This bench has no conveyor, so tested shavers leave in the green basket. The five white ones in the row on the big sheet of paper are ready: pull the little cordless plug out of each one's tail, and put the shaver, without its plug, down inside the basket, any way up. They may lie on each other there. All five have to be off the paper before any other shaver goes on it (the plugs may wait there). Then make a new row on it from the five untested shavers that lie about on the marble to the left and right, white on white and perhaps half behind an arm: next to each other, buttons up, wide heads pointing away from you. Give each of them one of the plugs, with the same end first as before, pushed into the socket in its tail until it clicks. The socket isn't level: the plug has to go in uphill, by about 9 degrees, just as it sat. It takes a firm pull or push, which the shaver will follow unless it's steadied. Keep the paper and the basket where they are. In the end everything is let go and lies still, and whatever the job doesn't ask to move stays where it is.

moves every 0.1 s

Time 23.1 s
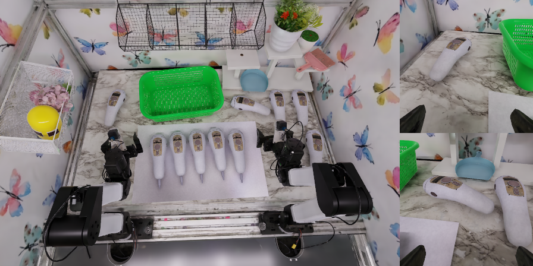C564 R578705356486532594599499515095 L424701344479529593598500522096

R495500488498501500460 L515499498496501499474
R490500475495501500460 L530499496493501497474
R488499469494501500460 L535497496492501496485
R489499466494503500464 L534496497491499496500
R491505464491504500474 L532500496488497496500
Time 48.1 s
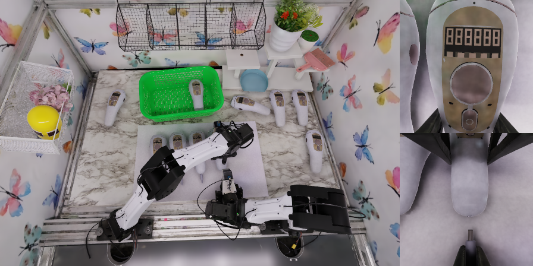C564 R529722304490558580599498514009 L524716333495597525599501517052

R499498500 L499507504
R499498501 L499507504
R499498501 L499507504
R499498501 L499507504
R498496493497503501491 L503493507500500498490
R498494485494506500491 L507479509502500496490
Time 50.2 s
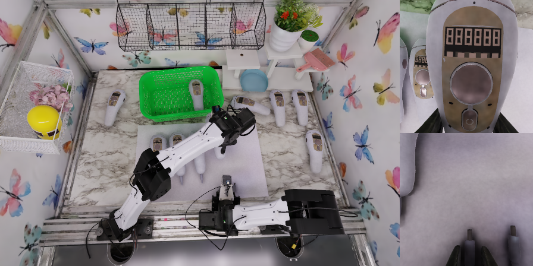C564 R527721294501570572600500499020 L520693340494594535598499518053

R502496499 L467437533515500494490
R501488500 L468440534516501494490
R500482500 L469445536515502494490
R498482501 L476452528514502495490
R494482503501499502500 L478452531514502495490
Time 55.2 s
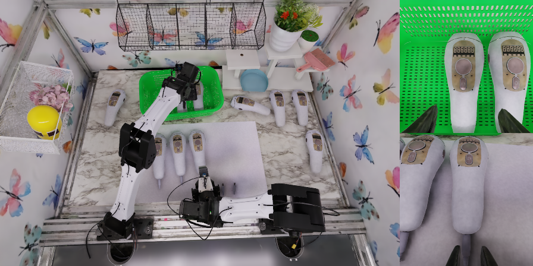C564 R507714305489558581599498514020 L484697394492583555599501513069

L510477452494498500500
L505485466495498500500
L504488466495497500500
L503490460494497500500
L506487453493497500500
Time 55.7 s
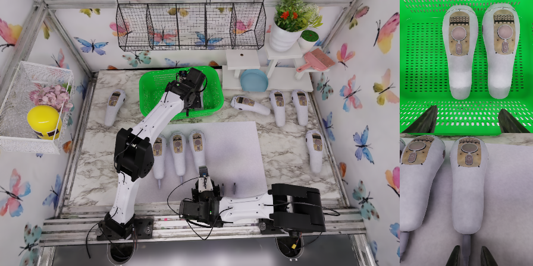C564 R507714305489558581599498514020 L488693380492587548599502512069

L506485464495498499500
L507488464495498499500
L505496460494497499500
L506503452491497500500
L506500462494498499500
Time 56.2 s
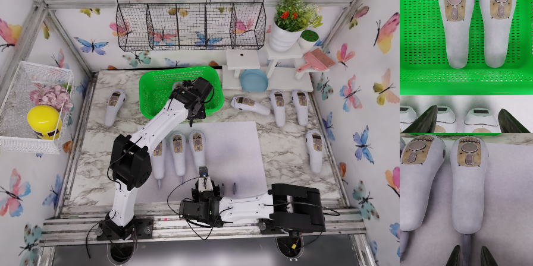C564 R507714305489558581599498514020 L492693366492590543599503512069

L508500464494498498500
L506504462494497498500
L508508456493497498500
L507504465494498498500
L510504465494498497500
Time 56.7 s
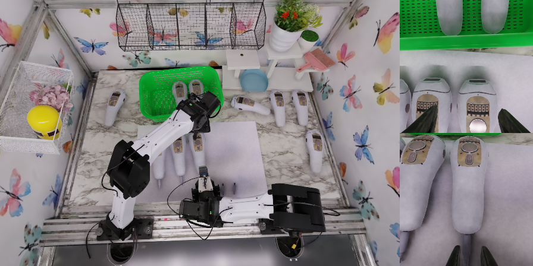C564 R507714305489558581599498514020 L496697353493593536599504511069

L509506465494497497500
L507509459493497498500
L508506466495498497500
L508503472496498497500
L506502477497497497500
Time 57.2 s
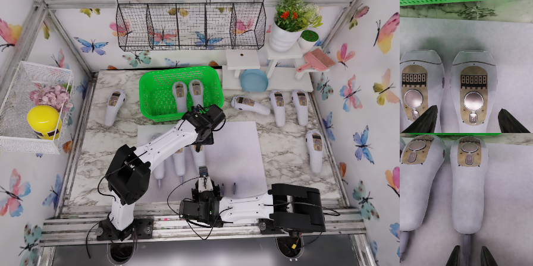C564 R507714305489558581599498514020 L500701341494595530599503511069

L505501479497497497500
L505502479497498498500
L504500482497498498500
L502499484497498498500
L501498486497498498500
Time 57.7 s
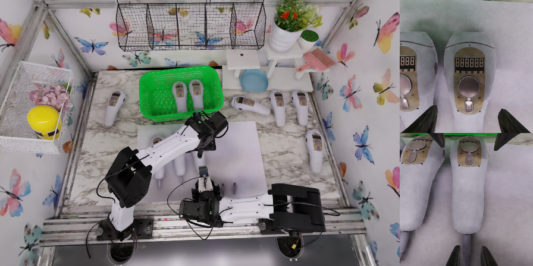C564 R507714305489558581599498514020 L502704336495596527599503511069

L501498486498498499500
L502498486498498499500
L502498485498498499500
L500497488498498499500
L499496492
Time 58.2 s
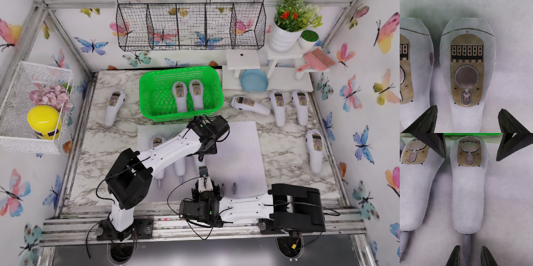C564 R507714305489558581599498514020 L503705332495597525599502511069

L498495494
L498495494
L498495494
L498495494
L498495495
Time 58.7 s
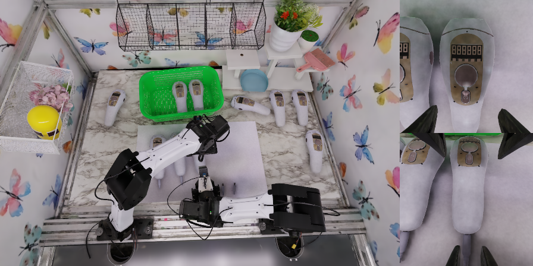C564 R507714305489558581599498514020 L503704332496597526599500513069

L498497495
L498499496
L498501498
hold
hold
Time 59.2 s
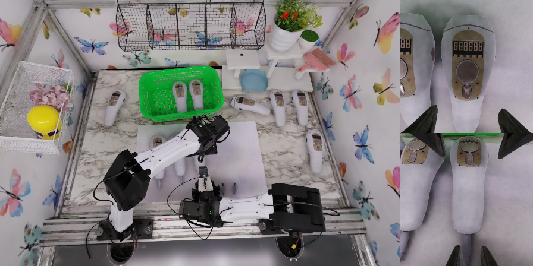C564 R507714305489558581599498514020 L503704331496597525599501513069

hold
hold
R497508504500502500500 L499514499
R495517509500504500500 L499527497500499500500
R495522508500504500500 L500536497
R494523507 L505534501
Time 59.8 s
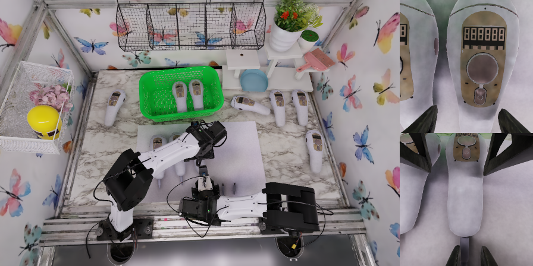C564 R507718306492558581599497512020 L500711328493597522599504514069

R493515504 L509524506503500497500
R493508503 L509521507502500498500
R495507503 L507522506
R496506502 L505521504501500500492
R497507502 L502518502500500501492
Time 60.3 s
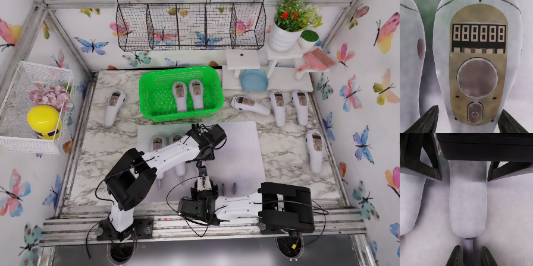C564 R506719306491558581599498512020 L501716329496597524599501514064

R497507502 L503514502500500501495
R497505502 L503511503
R497501502 L502511502
R497498501 L502511502
R498499501500500501479 L502510501500500501460
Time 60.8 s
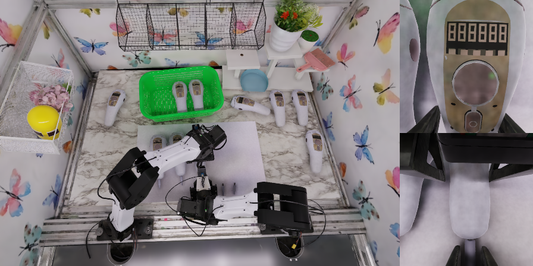C564 R505721307492558581599499511015 L502718329496597524599501514057

R499500500500500500479 L501506501500500501460
R501500500500500499491 L500502501500500500460
R501500500500500499491 L499502501500500501460
R501500500500500499491 L499502501500500501460
L499502501
L499502501
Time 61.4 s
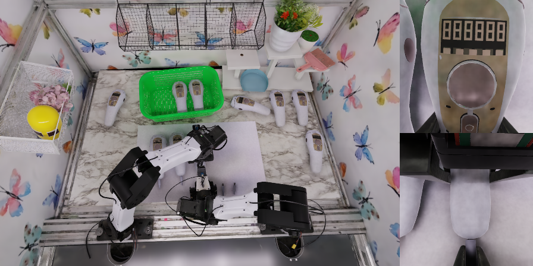C564 R505721307492558581599499511009 L502718330496597525599501514052

R501501495 L499502503
R501502491 L499502504
R502502490 L499501505
R502502488 L499502504
R502501486 L500501504
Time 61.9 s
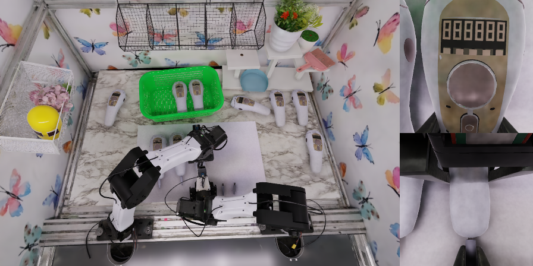C564 R505721306492558581600501509009 L502718330495597524599501514052

R503501484 L500502504
R503501482500497497491 L500502504
R503500487 L500502503
R503499493 L500502503
R503499496 L500501503
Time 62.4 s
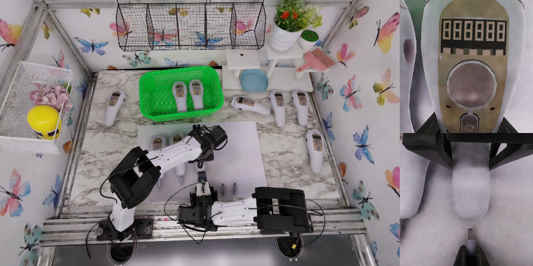C564 R505722302492559581599499511009 L502718330495597524599501514052

R502499497 L500501503
R501498497 L500501503
R501498497 L500501503
R501498497 L500501503
R501498498 L500501503
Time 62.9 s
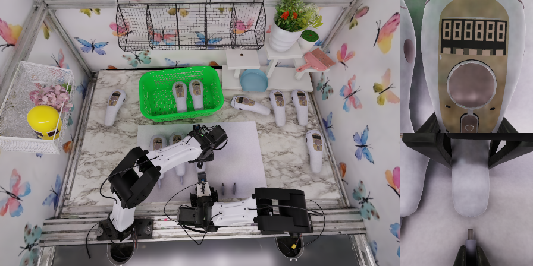C564 R506722301492559580599499511009 L502718330495597524599502514052

R501498499 L500501503
R501498500 L500501503
R501499500 L500501503
L500502503
L500501503
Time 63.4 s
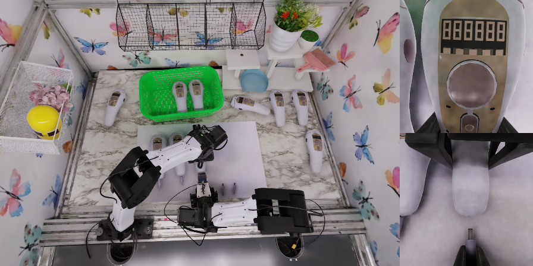C564 R506721301492558581599498511009 L502718330495597524599502514052

L500501503
R503498493497502500491 L504487506502500498490
R506495486493503500491 L509473509504500496490
R505494485492503500491 L510468510505500495490
R504496484490504501491 L510454509507500495490
R505499485488504502491 L509444508509500495490
